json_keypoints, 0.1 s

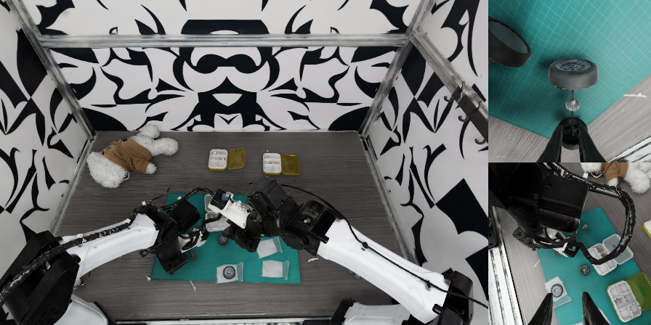R 201 -13 243, 28 64 -71, 92 -39 0, 27. L 187 153 46, -2 4 -100, -83 -55 -1, 15. Camera -109 -33 892, 62 -3 -79, -2 -100 2
{"right": {"points": [167.3, -90.2, 328.5, 179.1, -3.9, 242.8, 221.9, -22.2, 242.9]}, "left": {"points": [189.3, 148.1, 166.3, 172.8, 143.5, 46.3, 201.8, 162.7, 46.6]}}

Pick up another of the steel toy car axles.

{"right": {"points": [167.3, -90.3, 328.4, 179.1, -3.9, 242.8, 221.9, -22.2, 242.9]}, "left": {"points": [192.6, 145.3, 152.0, 175.5, 139.5, 32.1, 204.6, 158.8, 32.1]}}
